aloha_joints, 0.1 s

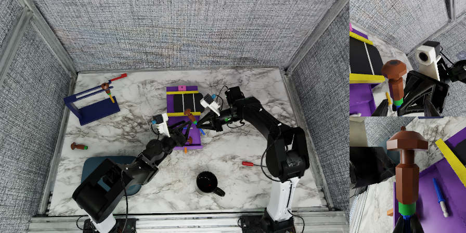R joints 13 125 91 -48 -70 -40, 381 -59 113, -16 93 -34, 78 -10 -62, 8. L joints -38 107 37 70 3 -51, 368 1 155, 75 -66 -1, -42 -48 77, 41. Camera 32 49 914, 44 -1 -90, -2 -100 0
[-0.661, 1.867, 0.643, 1.228, 0.050, -0.884, 0.43, 0.222, 2.179, 1.587, -0.838, -1.220, -0.697, 0.08]

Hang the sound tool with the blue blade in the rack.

[-0.661, 1.870, 0.643, 1.232, 0.050, -0.885, 0.44, 0.242, 2.131, 1.557, -0.781, -1.263, -0.666, 0.00]
